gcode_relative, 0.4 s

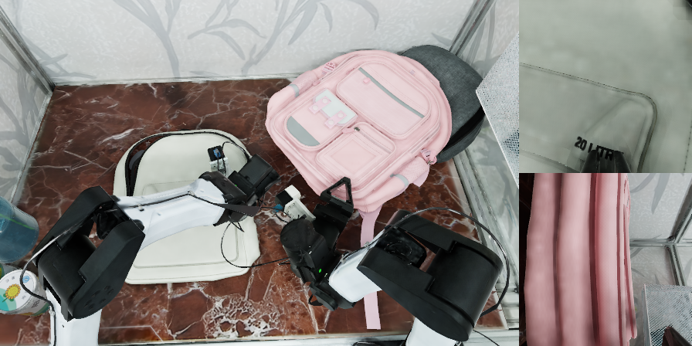R 313 -197 107, 86 -50 -9, 7 -7 100, 83. L 360 52 29, 53 18 -83, 30 -95 -1, 9. Camera -7 -26 789, 48 0 -87, -4 -100 -2

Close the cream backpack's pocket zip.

T1 G91 G1 X-17.5 Y10.2 Z0.5 A1.6 B3.0 C1.8 S83.9
T2 G91 G1 X1.5 Y-1.6 Z3.2 A-4.1 B13.9 C-1.0 S4.4
